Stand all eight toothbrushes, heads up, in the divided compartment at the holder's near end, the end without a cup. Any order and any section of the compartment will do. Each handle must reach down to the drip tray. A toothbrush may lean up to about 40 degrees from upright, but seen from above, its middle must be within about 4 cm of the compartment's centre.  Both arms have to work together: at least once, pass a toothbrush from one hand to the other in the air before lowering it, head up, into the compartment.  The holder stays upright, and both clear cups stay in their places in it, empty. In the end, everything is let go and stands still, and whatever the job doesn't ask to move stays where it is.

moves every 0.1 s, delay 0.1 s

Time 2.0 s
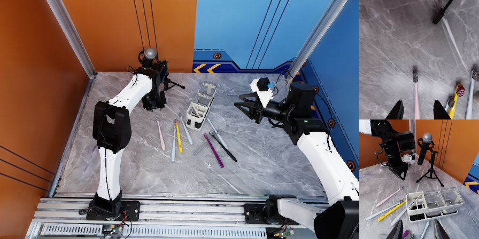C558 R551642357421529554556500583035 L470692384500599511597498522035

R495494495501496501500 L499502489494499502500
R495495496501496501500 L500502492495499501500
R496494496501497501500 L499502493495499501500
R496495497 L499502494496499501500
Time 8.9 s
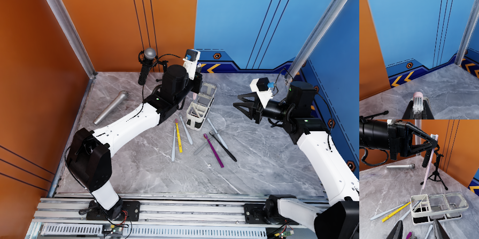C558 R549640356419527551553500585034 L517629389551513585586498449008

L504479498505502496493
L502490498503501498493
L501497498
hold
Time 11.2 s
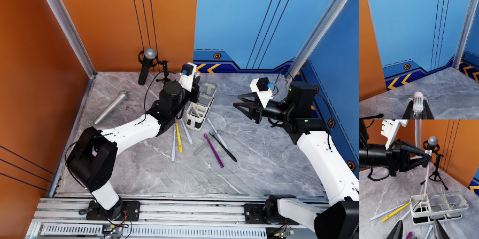C558 R549640356419527551553500585034 L516640386553503585585497447008

L504533502
L503536501
L503537501
L503539501501499500493
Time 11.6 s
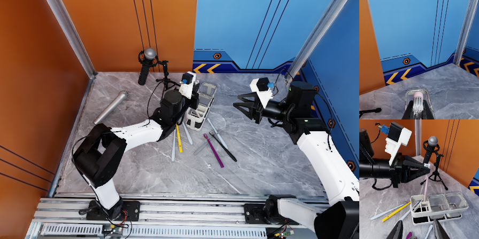C558 R549640356419527551553500585034 L516652386553503585585497447008

L503540502500499501493
L504535502500500501493
L505531502499500501493
L505522502
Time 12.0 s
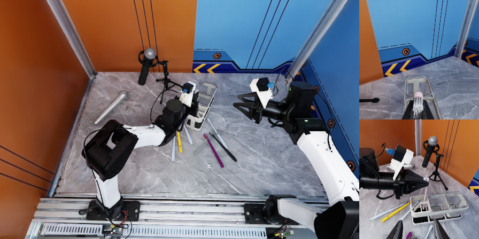C558 R549640356419527551553500585034 L517664386553506585585497447008

L505516502500500501493
L504510501
L503508501
L502508501
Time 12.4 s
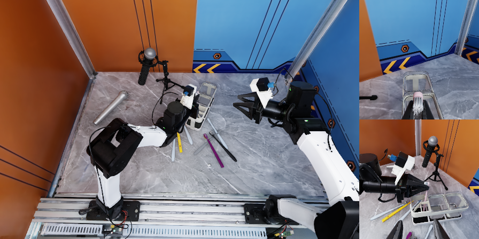C558 R549640356419527551553500585034 L518666386553506584585498447008

L502509501
L501509502
L501509501
L501505501
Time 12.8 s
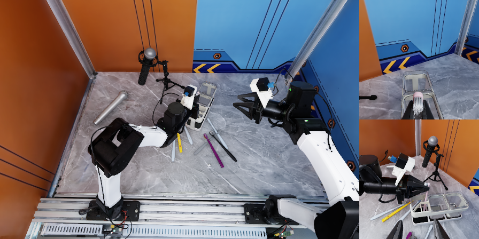C558 R549640356419527551553500585034 L518668386553506585585498447008

hold
hold
hold
hold
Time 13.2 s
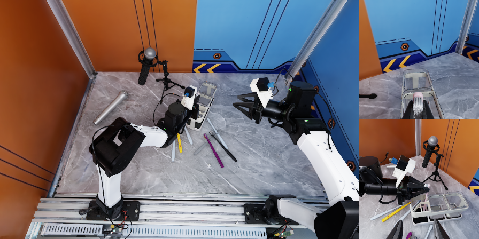C558 R549640356419527551553500585034 L518668386553507585585498447008

hold
L500500500500500500520
L500500500500500500520
L500500500500500500517
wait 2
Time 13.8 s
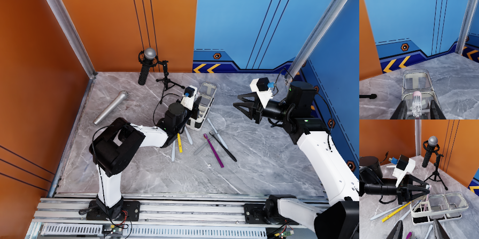C558 R549640356419527551553500585034 L518668386553506585585498447027

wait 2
L500500500
L500499500
L499491499
L498482498501499499500
L493472491
L488460483500499499500
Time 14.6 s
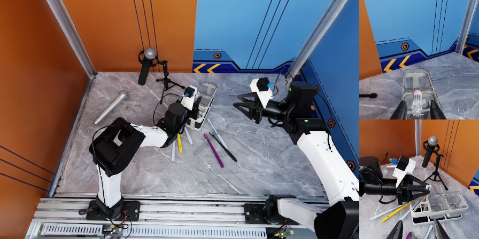C558 R549640356419527551553500585034 L518668386552507585585498448027

L479463471495499500500
L471476462489499502500
L465510458476497507500
L461538457466496510500
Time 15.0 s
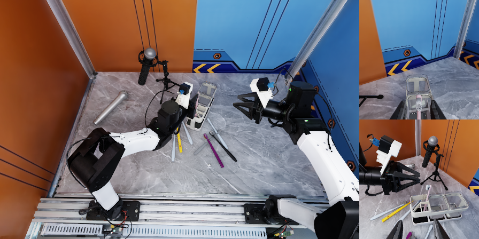C558 R549640356419527551553500585034 L512656378552508585585497448027

L459556461458494513500
L455566463453492514500
L456563468450489513534
L458553473450486512534
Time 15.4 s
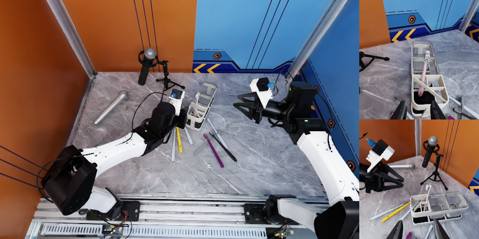C558 R549640356419527551553500585034 L500670367542548577590490457042

L464539480452484510519
L469539484452483510500
L471546487451481511500
L472547487451480513500
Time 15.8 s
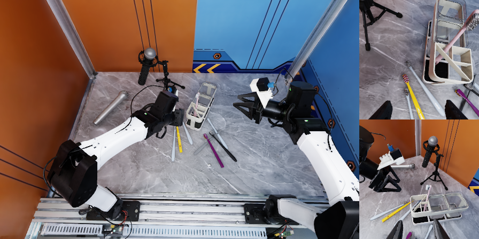C558 R549640356419527551553500585034 L493678368526578557596485476061

L477541493454479512500
L482533499457479512500
L486526504463480510500
L488522505467482509500
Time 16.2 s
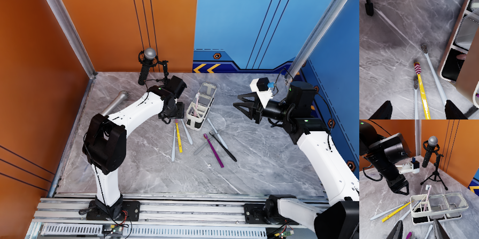C558 R549640356419527551553500585034 L492688375510595531600491496061

L488516498474486507500
L488510493479489506500
L487504484484492505500
L488500482488494503500
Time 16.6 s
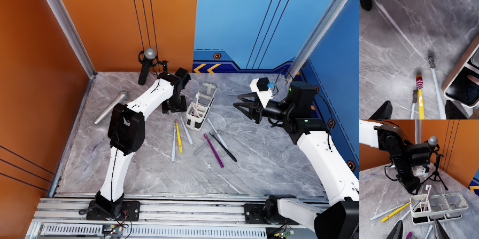C558 R549640356419527551553500585034 L492694382502599514600497509061

L488499482491495503500
L489499485492496502500
L490499487493496502500
L490498488493497502500
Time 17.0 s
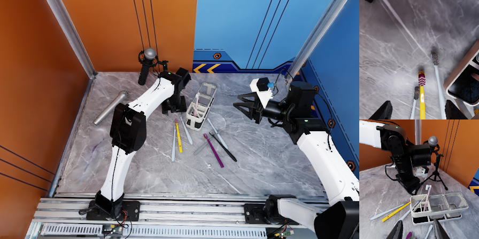C558 R549640356419527551553500585034 L492694380501599511599498511061

L491498490494497502500
L494498493496498501500
L497499495
L499501497
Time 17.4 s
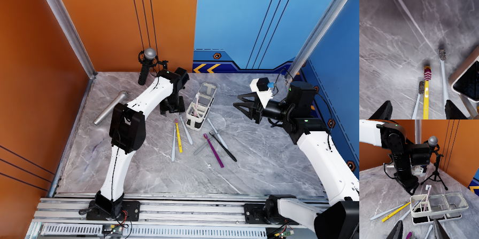C558 R549640356419527551553500585034 L490694378499600506599500513061

hold
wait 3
L502506502
L504511504501501498500
L503526503499500498500
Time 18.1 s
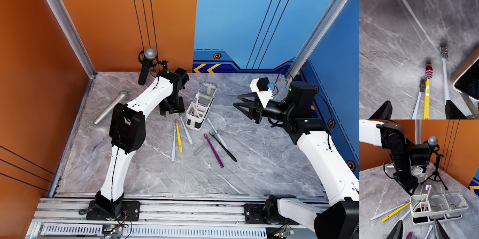C558 R549640356419527551553500585034 L489694377499600505599500514061

L501539502497500499500
L500544501497500500500
L499544501497500500500
L500534501
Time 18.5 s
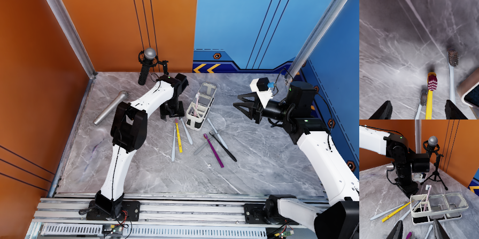C558 R549640356419527551553500585034 L489706376499600501599501514061

L501525502
L501516503
L501512503
L501508503
